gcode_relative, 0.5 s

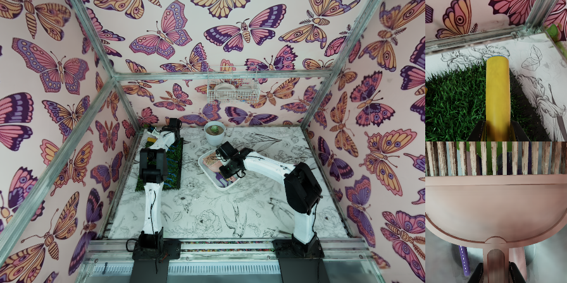R 339 -11 88, 27 19 -94, 56 -83 0, 19. L 560 391 81, 35 71 -62, 93 -35 13, 20. Camera -121 56 905, 63 1 -77, -1 -100 -1

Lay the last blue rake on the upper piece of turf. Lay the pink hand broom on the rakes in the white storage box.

T1 G91 G1 X0.3 Y-0.4 Z-15.9 A0.1 B0.0 C0.2 S0.0
T2 G91 G1 X-0.1 Y0.0 Z-16.1 A0.1 B0.1 C0.8 S0.0
